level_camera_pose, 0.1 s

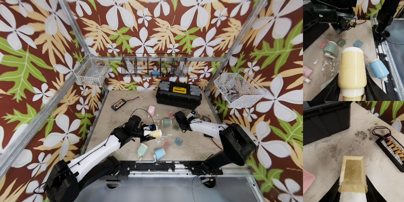R 308 739 364, 48 72 50, 74 -3 -67, 47. L 15 641 224, 82 56 11, 12 2 -99, 46. Camera 795, 0 78 63, 100 0 0
R577685341548572550574497433047 L504660306582556511512502401046

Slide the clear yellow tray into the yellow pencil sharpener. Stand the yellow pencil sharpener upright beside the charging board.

R574679340538571560584499447002 L504660296582556496495500400000
